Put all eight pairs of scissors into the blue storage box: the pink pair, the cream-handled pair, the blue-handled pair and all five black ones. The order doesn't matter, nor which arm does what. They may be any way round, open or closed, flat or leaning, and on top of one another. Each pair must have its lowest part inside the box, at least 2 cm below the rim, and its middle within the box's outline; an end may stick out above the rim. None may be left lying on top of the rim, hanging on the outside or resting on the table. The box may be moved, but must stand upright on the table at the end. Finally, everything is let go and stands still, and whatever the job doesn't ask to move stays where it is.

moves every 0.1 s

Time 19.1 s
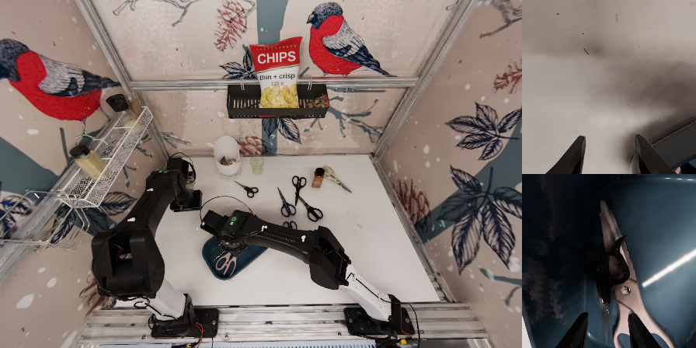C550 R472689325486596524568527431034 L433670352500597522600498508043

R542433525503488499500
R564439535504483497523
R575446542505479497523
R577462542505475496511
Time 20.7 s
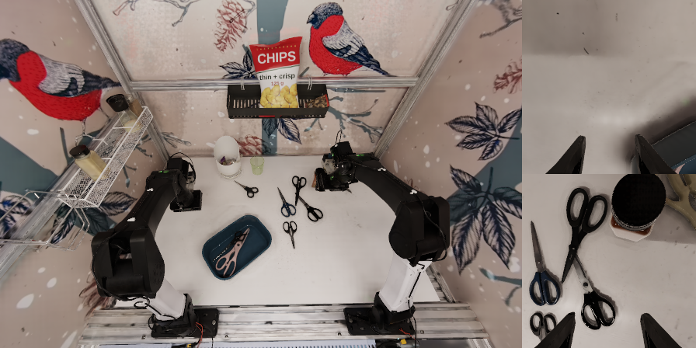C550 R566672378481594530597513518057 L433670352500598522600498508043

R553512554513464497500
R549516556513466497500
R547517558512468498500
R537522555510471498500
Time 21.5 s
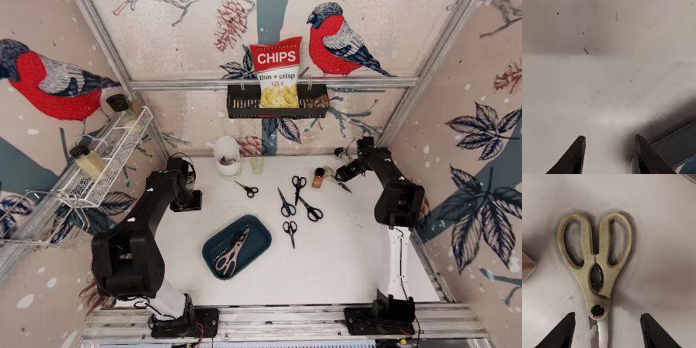C550 R595691408477591533583500556057 L433670352500598522600498508043

R494505505502492504500
R495496505503495505500
R495494504504496505500
R495497502502497505500
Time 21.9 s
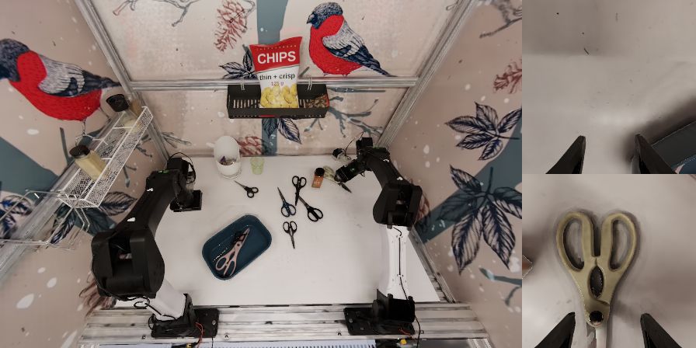C550 R595692408476591533581500559057 L433670352500598522600498508043

R496498502502497505500
R496498502502497504500
R497499502502498503500
R499499502
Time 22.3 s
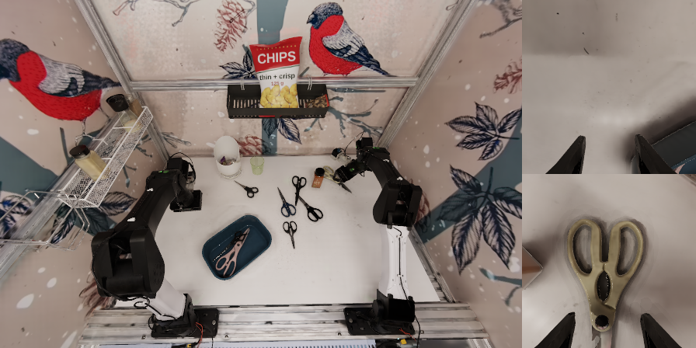C550 R593691409472590534579502562057 L433670352500598522600498508043

R500500501
hold
R501502499
hold
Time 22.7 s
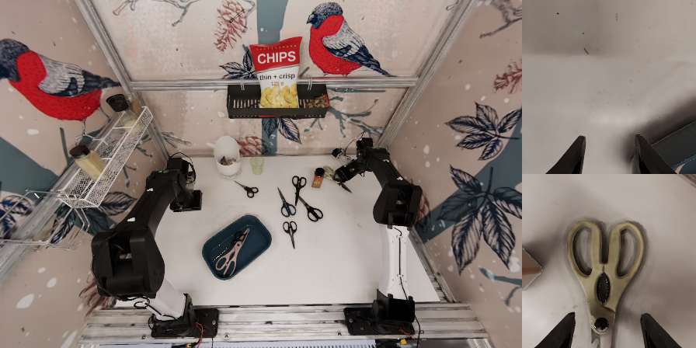C550 R593692409471589534579502562057 L433670352500598522600498508043

hold
R501498500
R501498500
R501498500
R501498500
R501498500
R501498500
R501498500
R501498500
R501498500
R501498500
hold
R500500497
R500501495499501500500
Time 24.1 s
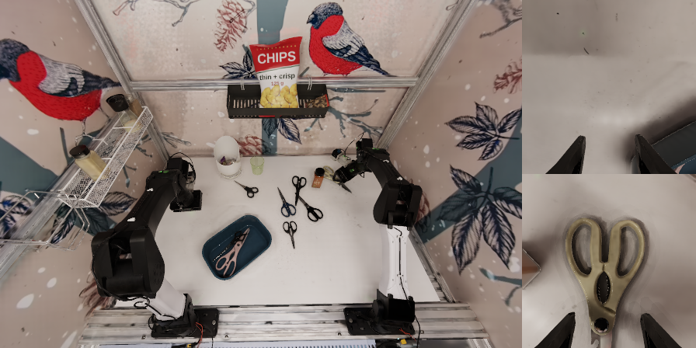C550 R593693408471590533579503562057 L433670352500598522600498508043

R500501493
R501495496502502500500
R501492497503502500500
R501488500504503500500
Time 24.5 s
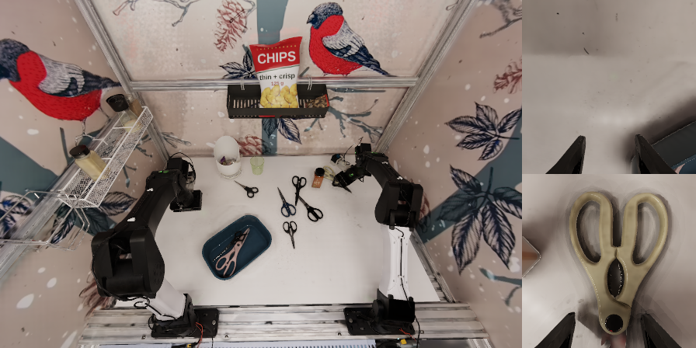C550 R592697404470591530579506561057 L433670352500598522600498508043

R502489503505502500500
R501493503505502500500
R501496503504501499500
R501497503504501500500
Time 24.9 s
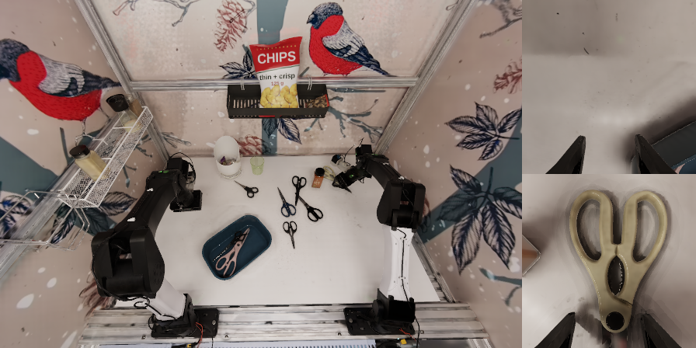C550 R592697404471590532579504561057 L433670352500598522600498508043

R501500502
R500503500
R501506499
R501508499
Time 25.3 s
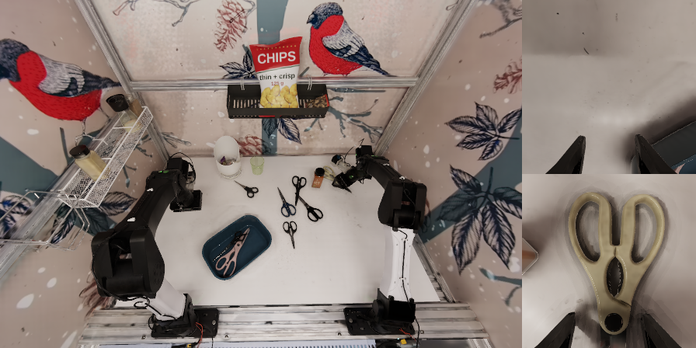C550 R593697404471589535579502561057 L433670352500598522600498508043

R500500500500500500500
R500500500
hold
hold
